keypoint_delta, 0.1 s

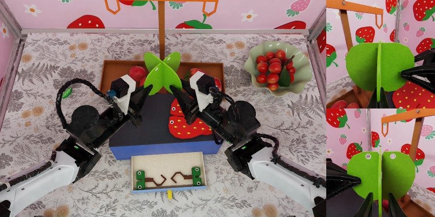R 32 608 351, -72 -2 69, 69 0 72, 25. L -46 613 348, 70 -2 72, 72 0 -70, 3. Camera 867, -1 90 43, 100 1 0

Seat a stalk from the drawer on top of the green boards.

R509499491497500497503499503 L500500500497500503503500497
